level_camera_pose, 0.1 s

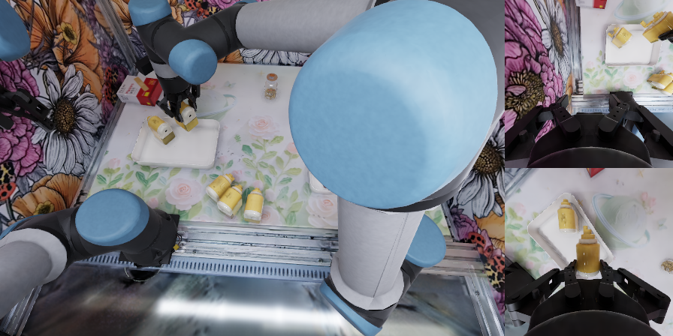R -195 536 474, -1 100 0, 64 0 77, 44. L -474 399 312, 0 100 0, 100 0 -7, 85. Camera 689, 0 88 47, 100 0 0
R451634368499600500564500577044 L382600328500600500600500493085

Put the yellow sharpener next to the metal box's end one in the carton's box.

R452639368500600500564500577004
